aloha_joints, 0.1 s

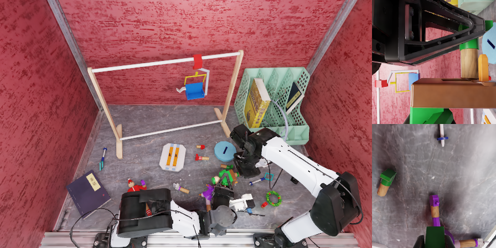R joints 30 89 73 -73 -3 103, 234 -167 142, 0 3 -100, -96 -27 -1, 17. L joints -84 110 48 60 -70 91, 196 -90 182, 96 -27 -1, 0 5 -100, 24. Camera -119 73 890, 63 -1 -77, 0 -100 2
[-1.462, 1.927, 0.839, 1.055, -1.218, 1.588, 0.26, 0.522, 1.550, 1.273, -1.277, -0.044, 1.799, 0.19]

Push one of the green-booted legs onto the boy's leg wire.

[-1.461, 1.927, 0.839, 1.058, -1.217, 1.588, 0.00, 0.521, 1.548, 1.273, -1.276, -0.040, 1.797, 0.00]
